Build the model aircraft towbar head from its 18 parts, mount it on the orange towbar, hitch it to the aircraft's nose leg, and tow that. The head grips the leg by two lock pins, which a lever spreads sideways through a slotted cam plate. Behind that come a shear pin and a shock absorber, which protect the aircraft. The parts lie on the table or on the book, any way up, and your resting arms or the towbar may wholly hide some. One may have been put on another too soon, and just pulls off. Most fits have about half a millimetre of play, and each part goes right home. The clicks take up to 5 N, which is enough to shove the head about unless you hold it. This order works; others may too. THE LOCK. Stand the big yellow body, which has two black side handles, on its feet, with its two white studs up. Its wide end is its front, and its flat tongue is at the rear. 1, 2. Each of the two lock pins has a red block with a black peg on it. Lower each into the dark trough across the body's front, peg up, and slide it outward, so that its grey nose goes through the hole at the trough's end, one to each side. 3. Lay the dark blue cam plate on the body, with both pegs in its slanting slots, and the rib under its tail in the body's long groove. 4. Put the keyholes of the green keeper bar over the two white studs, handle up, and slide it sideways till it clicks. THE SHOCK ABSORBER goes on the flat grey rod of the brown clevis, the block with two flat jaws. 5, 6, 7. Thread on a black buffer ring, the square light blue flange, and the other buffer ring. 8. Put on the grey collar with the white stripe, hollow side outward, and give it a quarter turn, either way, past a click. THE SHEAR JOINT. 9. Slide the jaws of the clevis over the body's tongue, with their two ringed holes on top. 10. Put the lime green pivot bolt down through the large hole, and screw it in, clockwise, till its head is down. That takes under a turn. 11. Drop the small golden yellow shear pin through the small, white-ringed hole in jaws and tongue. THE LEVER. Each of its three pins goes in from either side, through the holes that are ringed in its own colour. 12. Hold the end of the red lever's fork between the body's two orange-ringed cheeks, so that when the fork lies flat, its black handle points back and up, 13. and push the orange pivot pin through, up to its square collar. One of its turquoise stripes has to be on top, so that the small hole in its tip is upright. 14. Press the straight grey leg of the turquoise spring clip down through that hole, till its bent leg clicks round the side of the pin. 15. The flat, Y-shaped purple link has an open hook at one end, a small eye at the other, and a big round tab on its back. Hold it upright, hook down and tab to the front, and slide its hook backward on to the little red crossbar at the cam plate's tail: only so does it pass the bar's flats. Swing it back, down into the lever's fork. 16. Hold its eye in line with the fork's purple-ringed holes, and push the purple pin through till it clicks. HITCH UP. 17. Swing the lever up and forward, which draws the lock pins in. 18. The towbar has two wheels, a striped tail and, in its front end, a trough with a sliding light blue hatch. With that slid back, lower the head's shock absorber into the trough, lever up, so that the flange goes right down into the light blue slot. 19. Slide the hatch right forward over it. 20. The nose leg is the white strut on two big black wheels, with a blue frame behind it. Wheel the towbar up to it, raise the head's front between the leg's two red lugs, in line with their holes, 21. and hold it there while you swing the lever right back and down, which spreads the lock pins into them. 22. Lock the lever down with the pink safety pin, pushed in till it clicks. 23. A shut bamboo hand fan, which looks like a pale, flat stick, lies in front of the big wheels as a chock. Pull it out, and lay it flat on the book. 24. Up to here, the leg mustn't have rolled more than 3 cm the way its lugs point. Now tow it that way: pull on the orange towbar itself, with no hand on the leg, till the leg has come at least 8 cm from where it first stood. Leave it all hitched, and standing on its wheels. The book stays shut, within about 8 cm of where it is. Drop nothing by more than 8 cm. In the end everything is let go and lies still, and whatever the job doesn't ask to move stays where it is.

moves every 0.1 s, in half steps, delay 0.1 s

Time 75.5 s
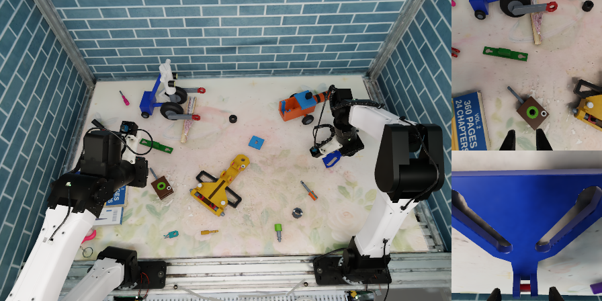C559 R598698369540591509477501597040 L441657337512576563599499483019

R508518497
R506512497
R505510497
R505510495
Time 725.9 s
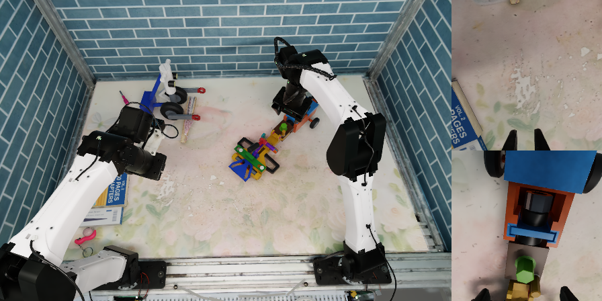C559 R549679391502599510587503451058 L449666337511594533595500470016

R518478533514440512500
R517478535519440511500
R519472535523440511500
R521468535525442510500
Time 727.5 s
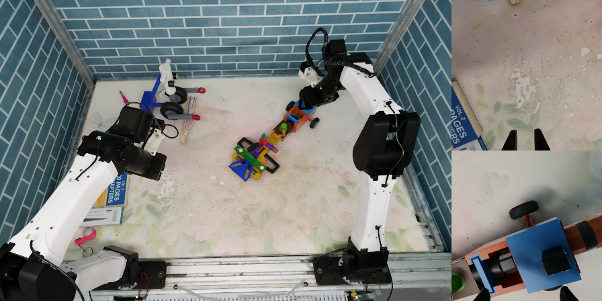C559 R566678403480594528589505545058 L449666337511594533595500470016

R509452525532464500500
R507452521530468502500
R509452521530468502500
R511452520528472502500
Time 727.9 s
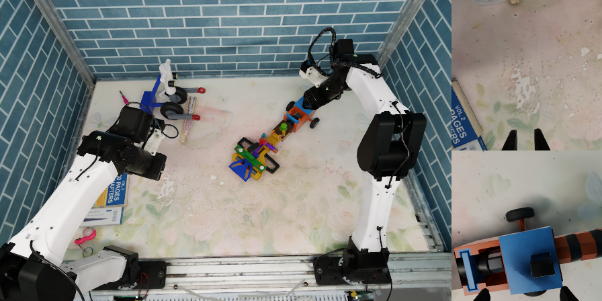C559 R568677406477592533580499560058 L449666337511594533595500470016

R511452520528474502500
R510452518528474500500
R506454515526478502500
R502454512522484503500
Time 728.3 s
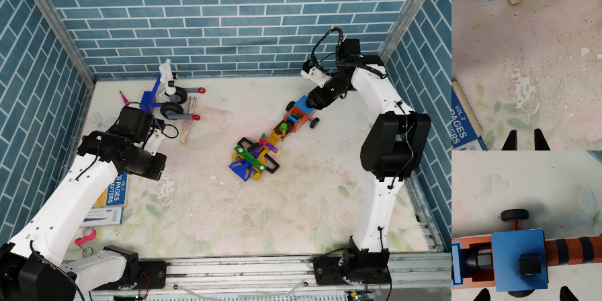C559 R570677407475590536574494567058 L449666337511594533595500470016

R498454514520488505500
R496456512515492506500
R497458510515494506500
R497458510515496506500
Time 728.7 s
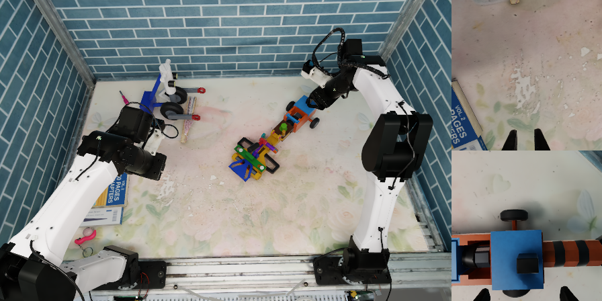C559 R570675407474589537572492569058 L449666337511594533595500470016

R499460510513498506500
R499472508510498503500
R499490504
R498504502
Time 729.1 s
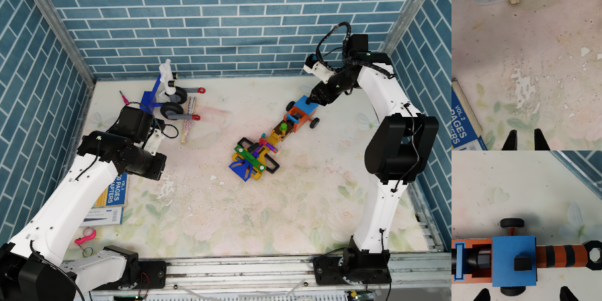C559 R570670408472586542571490570058 L449666337511594533595500470016

R500506500
R500506500
R500506500
R500506500
R500506500
R500506500
R500506500
R500506500
R500506500
R500506500
R500506500
R500504500
R500504500
R500506500
R500504500
R500504500
R495516503498500500483
R489528507500500500483
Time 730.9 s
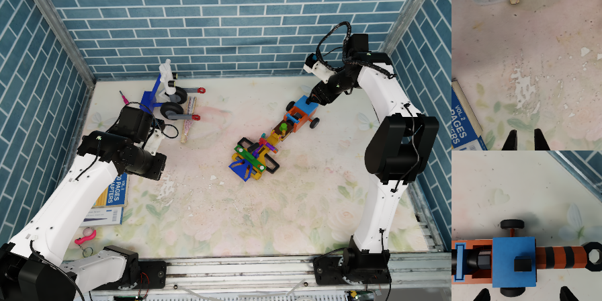C559 R570671408471586542571490570046 L449666337511594533595500470016

R488540510500500500491
R490548511
R490540511
R488534510
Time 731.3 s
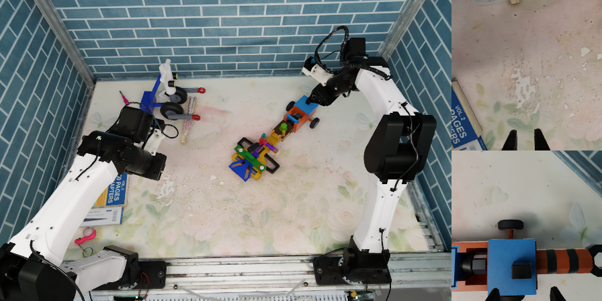C559 R569675409471586541571490570042 L449666337511594533595500470016

R491528509
R491528507
R491530505
R491532505
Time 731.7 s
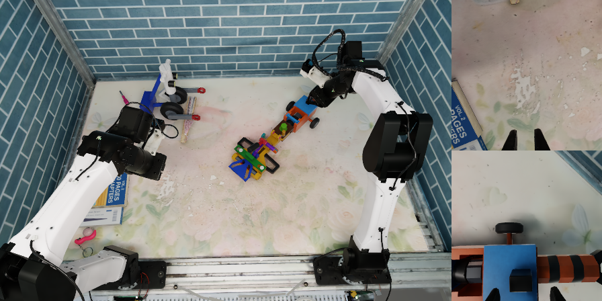C559 R569678411471586542571489570042 L449666337511594533595500470016

R491532505
R491528505
R492522503
R494518501
